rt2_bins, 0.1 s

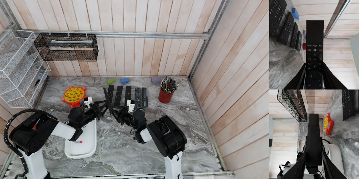R 370 14 143, 50 86 0, 0 1 -100, 40. L 407 53 144, 70 -71 -1, 1 0 100, 41. Camera -86 -97 879, 64 -1 -77, 2 -100 3

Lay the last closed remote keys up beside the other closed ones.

0 128 128 128 128 128 128 179 128 128 128 128 128 128 180
